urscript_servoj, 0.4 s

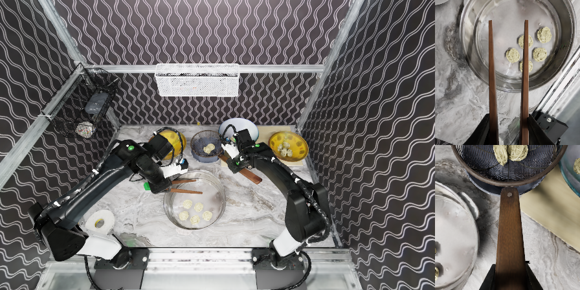R joints 23 92 74 -45 -7 -13, 352 -135 157, 36 29 -89, 60 -80 -1, 27. L joints -37 84 87 -83 5 25, 212 128 228, 9 -17 -98, -88 -47 0, 40. Camera -124 -68 892, 63 0 -78, 0 -100 0
servoj([0.3965, 1.6070, 1.2879, -0.7915, -0.1201, -0.2277]) # right
rq_move(181) # right
servoj([-0.6445, 1.4601, 1.5162, -1.4497, 0.0838, 0.4356]) # left
rq_move(147) # left

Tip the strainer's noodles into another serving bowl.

servoj([0.4042, 1.5636, 1.3416, -0.8059, -0.1225, -0.2285]) # right
rq_move(255) # right
servoj([-0.6452, 1.4601, 1.5162, -1.4497, 0.0839, 0.4346]) # left
rq_move(154) # left
